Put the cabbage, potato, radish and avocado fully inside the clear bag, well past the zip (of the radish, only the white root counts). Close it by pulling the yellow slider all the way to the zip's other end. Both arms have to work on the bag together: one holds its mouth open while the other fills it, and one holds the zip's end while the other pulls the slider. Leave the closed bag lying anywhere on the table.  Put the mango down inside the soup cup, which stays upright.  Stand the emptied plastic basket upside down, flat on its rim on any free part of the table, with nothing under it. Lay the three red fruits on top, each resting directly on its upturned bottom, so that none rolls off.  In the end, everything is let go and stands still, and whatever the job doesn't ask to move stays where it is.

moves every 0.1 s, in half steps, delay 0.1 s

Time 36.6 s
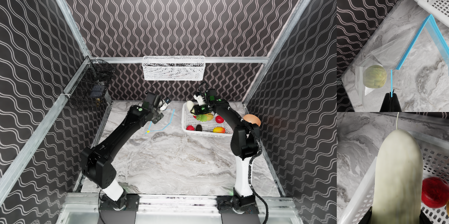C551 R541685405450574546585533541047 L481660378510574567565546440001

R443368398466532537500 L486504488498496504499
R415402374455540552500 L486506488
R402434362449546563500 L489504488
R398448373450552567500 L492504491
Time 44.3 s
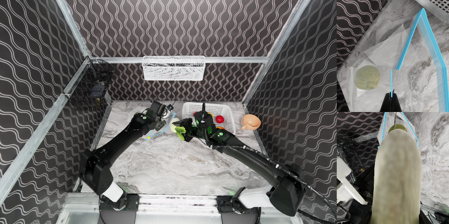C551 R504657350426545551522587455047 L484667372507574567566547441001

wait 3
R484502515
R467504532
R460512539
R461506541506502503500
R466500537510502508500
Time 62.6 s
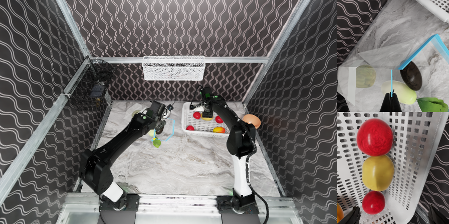C551 R568692407518586548505450587081 L484667372508574567566547441001

R501518480489500499500
R501514489493500501500
R500510494
R499508499
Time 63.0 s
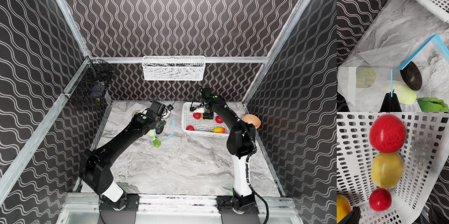C551 R568694404519588544504455589081 L484667372508574567566547441001

R497506500
R497506500
R499506501
R499504501
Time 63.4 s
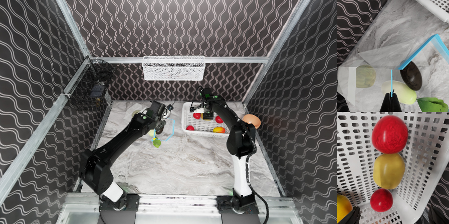C551 R568694403519588543504456590081 L484667372508574567566547441001

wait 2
R500498503
R500496503
R500496503
R500496503
R500496503
R500498503
R507522510504504502500 L494488505
R510546517504508504500 L488478511
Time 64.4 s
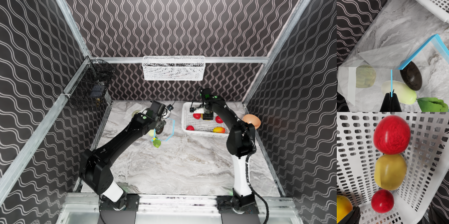C551 R568695404519589543504456590081 L484667372508574567566547441001

R514568525504510504500 L484466515
R520576531505512506500 L482458519
R520566534505510506500 L479456519
R515552532507508505500 L481460515
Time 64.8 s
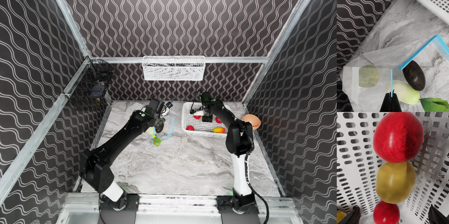C551 R570706406519589541508457590081 L482663375507573568566548442001

R508538533508506503500 L481464512
R507532531507504502500 L481466512
R507534529506502503500 L487476506
R511536530 L492488500
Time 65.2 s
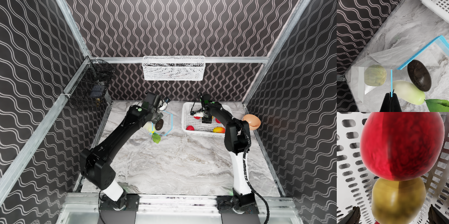C551 R572715409519589541511457589081 L479657378507573568566548442001

R510516526506502503500 L497496494494504500499
R506504519 L497498494
R502496511 L497496497
R499492511 L497496497
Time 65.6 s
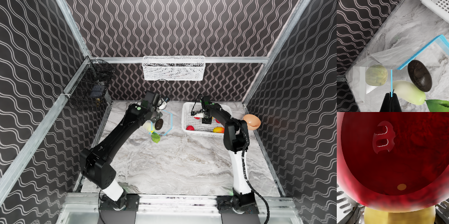C551 R573718411520589542512456589081 L479657378508574567565547441001

R499494511503500500495 L496496498
R501492510503500500495 L496496498
R500494506503500500492 L499498499
R501494501501500499492
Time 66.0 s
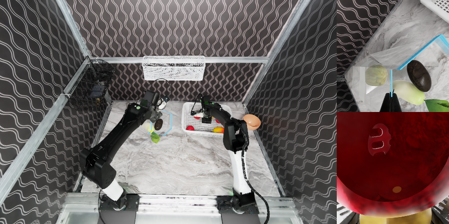C551 R573718412519588542512455588075 L479656377508574566565546440001

R501494501501500499492
R501496501501500499492
R500496500500498500492
R500496500500498500492
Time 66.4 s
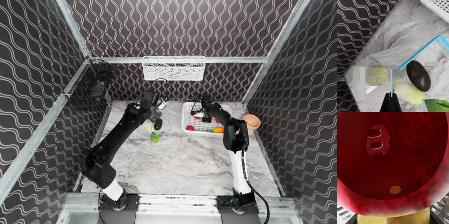C551 R573717412519588543512455588067 L479656377508575566565546440001

R500496500500500500492
R500496500500500500492
R500496500500500500495
R500496500500500500506
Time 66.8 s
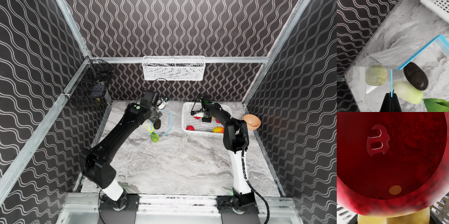C551 R573717412519588543512455588065 L479656377508575566565546440001

hold
hold
hold
hold
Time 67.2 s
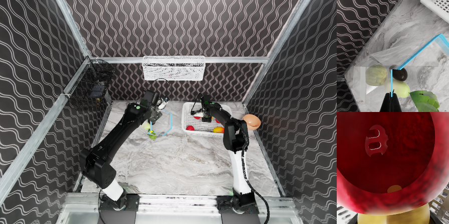C551 R573717413519588543512454588065 L479656377508575566565546440001

hold
hold
hold
hold
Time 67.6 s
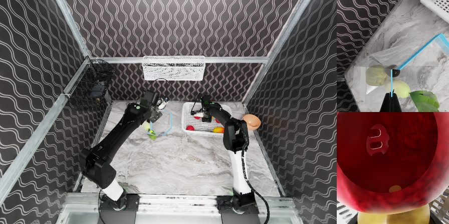C551 R573717412519588543512455588065 L479656377508575566565546440001

R506470495
R512440489
R515396481503502503500
R514358474507506507500
R489344461516522523500
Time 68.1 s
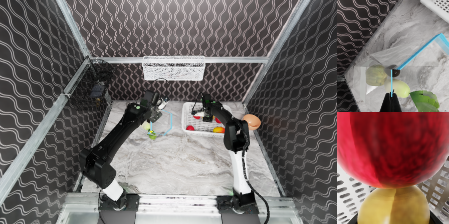C551 R574713410519589540513457589065 L479656377508575566565546440001

R464352452522538539500
R440394443521552553500
R424440437518560562500
R407472436515562567500
